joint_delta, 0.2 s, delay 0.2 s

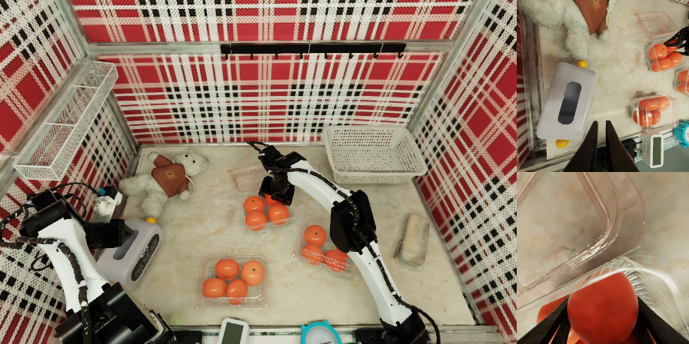R joints 33 146 133 -65 0 52, 451 -5 43, 17 11 -98, -30 -94 -16, 69. L joints 43 74 71 -77 30 40, 230 401 210, 44 -27 -86, -6 -96 27, 12. Camera -120 55 890, 64 0 -77, -1 -100 0

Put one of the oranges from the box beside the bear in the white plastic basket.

R500502503504499493471 L500500500500500500499
